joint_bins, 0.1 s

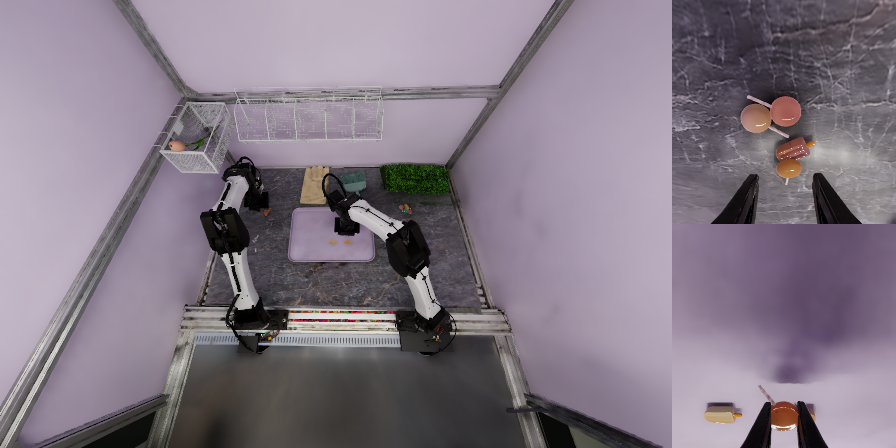R joints 39 132 107 -65 -2 39, 347 -20 34, -2 4 -100, -3 -100 -4, 20. L joints 8 139 121 -69 0 0, 474 371 38, 3 0 -100, 14 -99 0, 39. Camera 0 0 850, 44 3 -90, 1 -100 -3

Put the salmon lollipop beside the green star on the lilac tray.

128 128 128 128 128 128 40 128 128 128 128 128 128 108
